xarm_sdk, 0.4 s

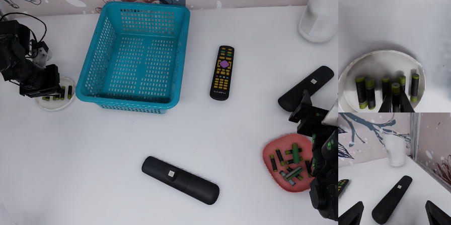R 365 -343 127, 96 -23 -16, -25 -96 -10, 87. L 451 343 24, 20 -16 -97, 14 -97 19, 9. Camera 10 -15 724, 47 4 -88, 3 -100 -3
right.set_servo_cartesian([364.6, -342.9, 126.9, -149.7, -79.1, -44.4])
right.set_gripper_position(850)
left.set_servo_cartesian([450.5, 343.5, 24.5, 168.7, -10.0, 10.0])
left.set_gripper_position(92)

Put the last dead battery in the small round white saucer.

right.set_servo_cartesian([364.7, -343.0, 127.2, -149.5, -79.2, -44.7])
left.set_servo_cartesian([451.3, 339.5, 23.1, 168.0, -10.1, 9.1])
left.set_gripper_position(0)
